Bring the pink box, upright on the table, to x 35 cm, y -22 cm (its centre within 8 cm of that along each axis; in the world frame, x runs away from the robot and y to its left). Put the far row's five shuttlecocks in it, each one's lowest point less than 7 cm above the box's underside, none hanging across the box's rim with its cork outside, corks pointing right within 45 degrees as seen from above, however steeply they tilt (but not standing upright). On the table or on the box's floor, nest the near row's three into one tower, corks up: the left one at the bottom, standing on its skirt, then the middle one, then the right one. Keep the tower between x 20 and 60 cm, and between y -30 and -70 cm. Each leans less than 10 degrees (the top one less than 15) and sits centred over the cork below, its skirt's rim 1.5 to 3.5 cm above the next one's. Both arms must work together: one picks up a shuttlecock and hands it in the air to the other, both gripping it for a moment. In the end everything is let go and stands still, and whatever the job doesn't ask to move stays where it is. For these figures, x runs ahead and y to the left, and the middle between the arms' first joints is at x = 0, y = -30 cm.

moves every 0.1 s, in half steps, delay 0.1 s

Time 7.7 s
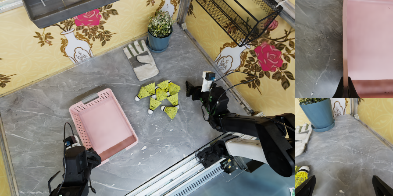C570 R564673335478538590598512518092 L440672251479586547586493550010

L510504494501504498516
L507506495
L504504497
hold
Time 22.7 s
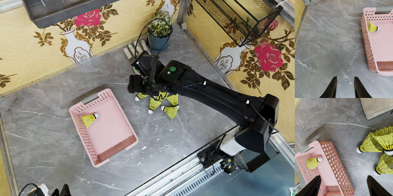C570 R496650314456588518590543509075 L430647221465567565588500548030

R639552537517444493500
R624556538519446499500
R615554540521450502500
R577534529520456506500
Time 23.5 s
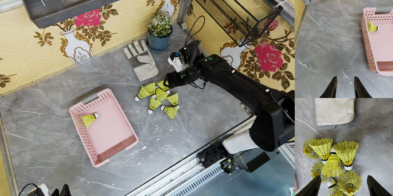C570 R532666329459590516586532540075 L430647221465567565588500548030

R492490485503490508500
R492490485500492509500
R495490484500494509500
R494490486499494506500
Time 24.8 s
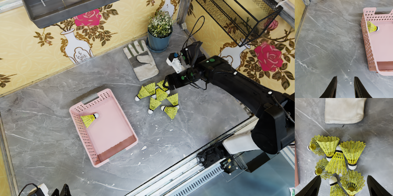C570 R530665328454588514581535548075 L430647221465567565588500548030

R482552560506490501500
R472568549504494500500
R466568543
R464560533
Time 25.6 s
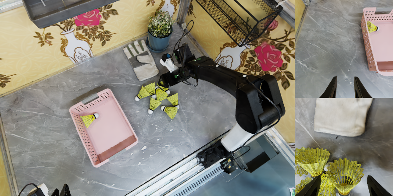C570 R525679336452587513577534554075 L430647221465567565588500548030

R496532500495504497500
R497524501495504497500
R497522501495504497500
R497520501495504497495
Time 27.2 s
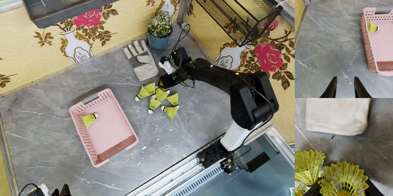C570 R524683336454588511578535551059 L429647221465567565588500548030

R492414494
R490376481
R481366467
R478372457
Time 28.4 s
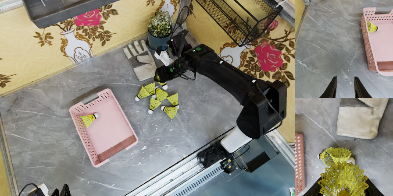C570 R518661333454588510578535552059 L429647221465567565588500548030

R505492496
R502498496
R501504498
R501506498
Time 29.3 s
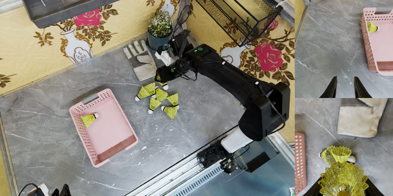C570 R519659332454588511578535552059 L429647221465567565588500548030

R483496493504490497500
R467490485506480497500
R429474467516460495500
R393458455524440492500
R366456445530426491500
R362468441532420487500
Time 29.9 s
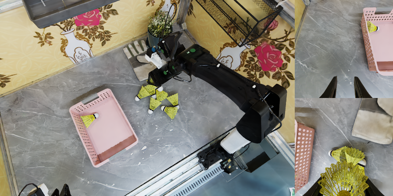C570 R507653326453588509567529569059 L429647221465567565588500548030

R366490437531420485500
R369502436532420483500
R369512436534422486500
R367518435537424490500
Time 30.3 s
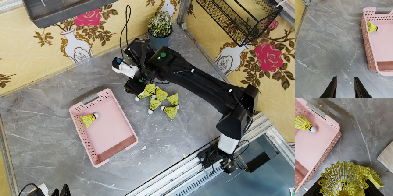C570 R482648316453588504533514593059 L429647221465567565588500548030

R367528435542428497500
R363532437546430504500
R375552450544434503500
R379562464546438504500
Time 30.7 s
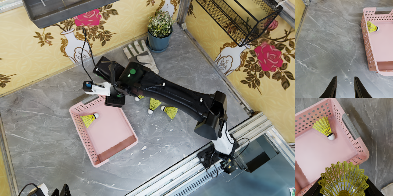C570 R461651303453588502496495600059 L429647221465567565588500548030

R415596485538448493500
R447624497531456485500
R471630507522470484500
R479626509515480490500
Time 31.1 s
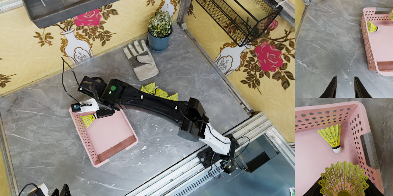C570 R449665297456590504471482594059 L429647221465567565588500548030

R484596510511488497500
R485574508508492502500
R483548507507494504500
R483530507504494505500
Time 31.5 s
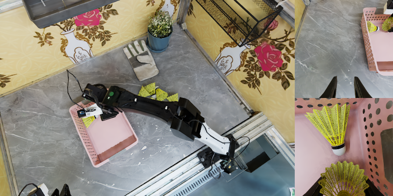C570 R450679298460592505465480592059 L429647221465567565588500548030

R483518507504496505500
R486518504
R490520502502496501514
R493522501501496498511
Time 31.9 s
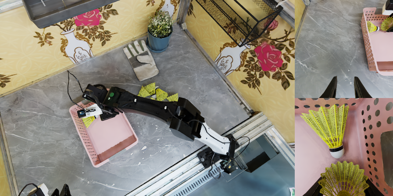C570 R448679299458591506465478591062 L429647221465567565588500548030

R494522499501496498506
R496518500
R495506502
R495492502
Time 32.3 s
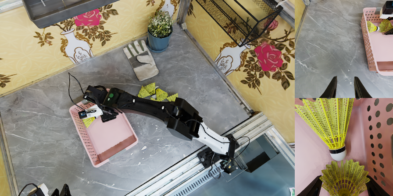C570 R448683299460591505463479591071 L429647221465567565588500548030

R493488501
R495490502
R497494501
hold
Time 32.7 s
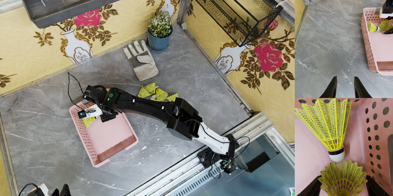C570 R448682299459591506463478590071 L429647221465567565588500548030

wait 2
R505482498
R510466498
R520428497498504499500
R531390493497508501500
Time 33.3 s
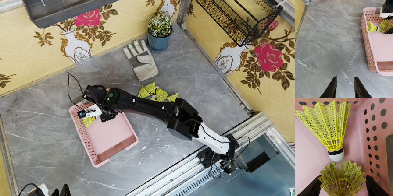C570 R448681299459591506463478590071 L429647221465567565588500548030

R538366493489534503500
R542350493484560505500
R551362502474592507495
R562390510468614506495
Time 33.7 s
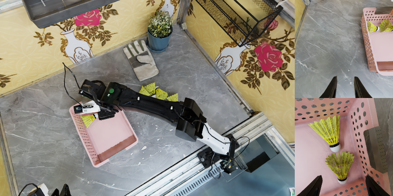C570 R450666299458590508478481596070 L429647221465567565588500548030

R581420518461630502494
R587432523460640504494
R592440528463646506494
R598444533468650506494
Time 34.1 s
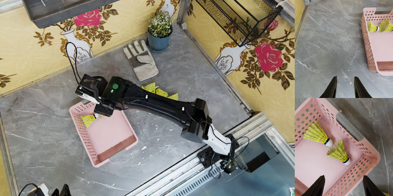C570 R458657300464592515534498594061 L429647221465567565588500548030

R603456540473652504494
R605470541478654502500
R602492538484652501500
R598508533489652499500
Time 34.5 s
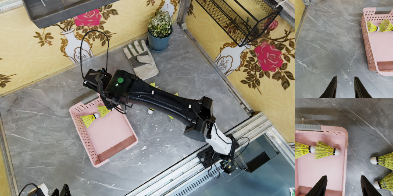C570 R470655305478595522587508549055 L429647221465567565588500548030

R591526530496650498500
R587544528502648496500
R585560527508644493500
R584574526510638489500
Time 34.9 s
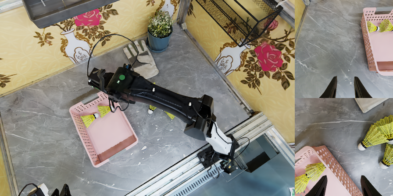C570 R479657309494596528598512482055 L429647221465567565588500548030

R574566523513612489500
R566550517513588489500
R553526512511556488500
R541512508508534489500
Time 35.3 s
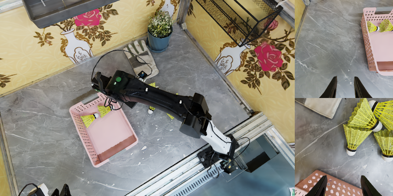C570 R484666311508595530577513437055 L429647221465567565588500548030

R537508506505520487500
R536508505503512486500
R536508505503508486500
R536508505504508484500
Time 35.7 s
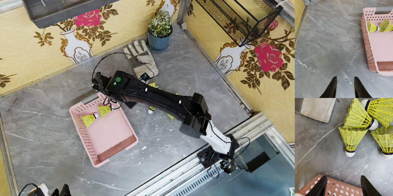C570 R485666311510595531570515431055 L429647221465567565588500548030

R532508503501506485500
R522504500501502489500
R512504499499500493500
R505502498
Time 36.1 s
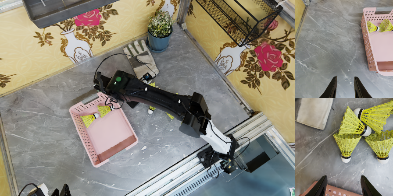C570 R489667312517593532569512429055 L429647221465567565588500548030

hold
hold
hold
hold
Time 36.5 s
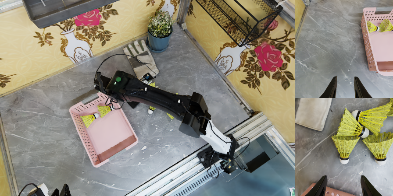C570 R490667312518593531569511429055 L429647221465567565588500548030

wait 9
R496526516503506506500
R496554534505512512500
R506576539504510509500
R511576540504508509500
R507556531504504509500
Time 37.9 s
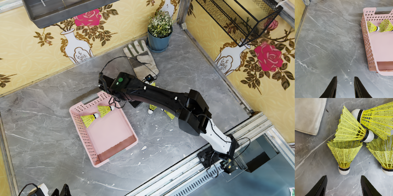C570 R492676315520593530567510426055 L429647221465567565588500548030

R500540521504500509500
R497524514503498508500
R502520510
R501508507501498503500
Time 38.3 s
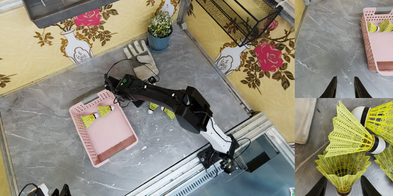C570 R494685318520593530565510425055 L429647221465567565588500548030

R503502504
R499494502
R497494501
R497494501
R497494501
R500496500501498503495
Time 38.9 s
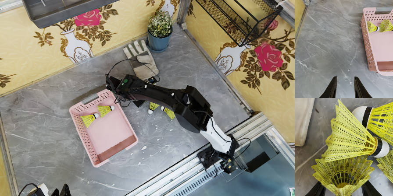C570 R495686319520593530565510425055 L429647221465567565588500548030

R500496500501498503495
R501494498501500503494
R497488501501500503494
R497486501501500503494
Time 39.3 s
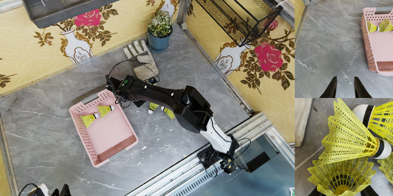C570 R495687319520593530566510426047 L429647221465567565588500548030

R497486501501500503494
R497488501501500503494
R500492500501500503494
R500496500500500500494
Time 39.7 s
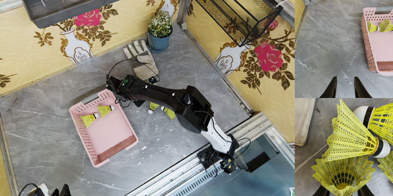C570 R495686319519593531566511426040 L429647221465567565588500548030

R501502498498500499495
R501504498498500499495
R498486495498500499507
R495466488
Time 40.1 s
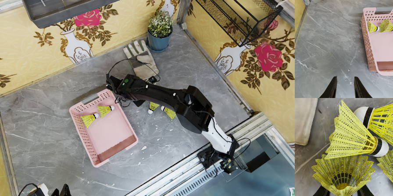C570 R495685319518593531566512426039 L429647221465567565588500548030

R485410481501500503500
R478364473502500505500
R477360466503502508500
R481376454503502508500
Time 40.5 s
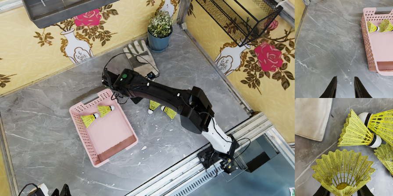C570 R491672319514593533566516426039 L429647221465567565588500548030

R500434457
R510478469497504494500
R514502482495504493500
R508504489497504496500
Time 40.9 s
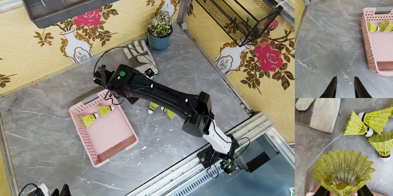C570 R489659315511593534566519427039 L429647221465567565588500548030

R502504492
R499504493
R501504494
R500502496
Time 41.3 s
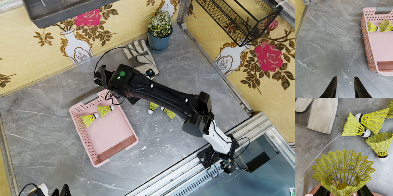C570 R489659314513593534565518426039 L429647221465567565588500548030

R498502495
R499502497
R498502499
R498502499
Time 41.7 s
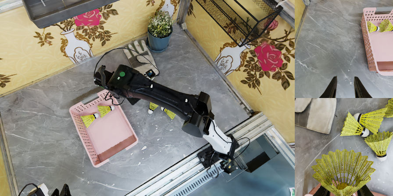C570 R490659314513593533564518426039 L429647221465567565588500548030

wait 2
R492494489496484498500
R484488478494470499500
R468468449487434500500
R454450428483402502500
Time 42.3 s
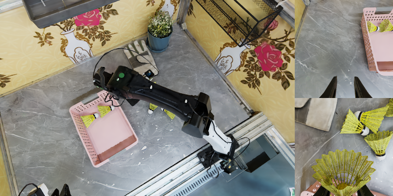C570 R488660312512594532570515430039 L429647221465567565588500548030

R443432411482374504500
R437428404485360508500
R431444398489350508500
R428460397491344509500
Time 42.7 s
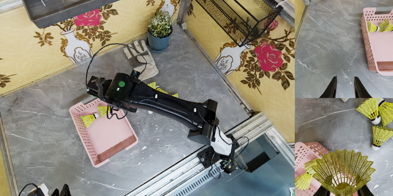C570 R482651298495597524597510477039 L429647221465567565588500548030

R422476394496340512500
R419484392498340512500
R417494391503340520500
R414506392503340524500
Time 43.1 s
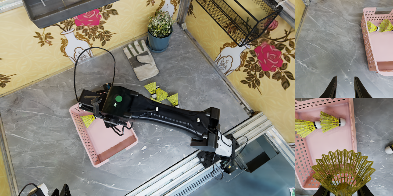C570 R473648281481598508586513549039 L429647221465567565588500548030

R415530395507340526500
R416548397507342529500
R423576410506346528500
R433596422505350525500
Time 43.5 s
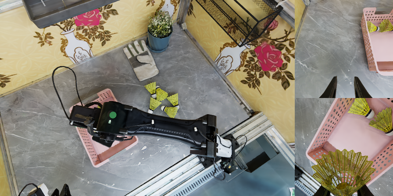C570 R463650265471595491528518594039 L429647221465567565588500548030

R449616451500366521500
R464626470497378519500
R473626483493408517500
R479624489492432516500
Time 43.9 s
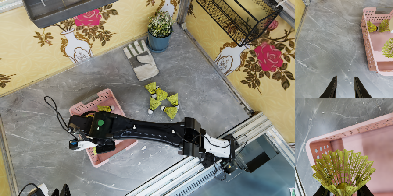C570 R458667257479594474466518592039 L429647221465567565588500548030

R482600495493460514500
R478578500494476515500
R475546500494486515500
R475528500495490513500
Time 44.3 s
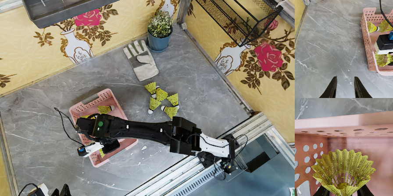C570 R459681256484594469449519584039 L429647221465567565588500548030

R479520500494494511500
R485520499494496508500
R489522499493496505514
R491518500494496503511
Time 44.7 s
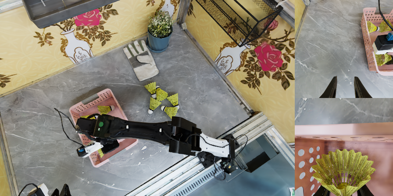C570 R457682256481593469446517583042 L429647221465567565588500548030

R491516500494496503505
R496514500
R497508501
hold
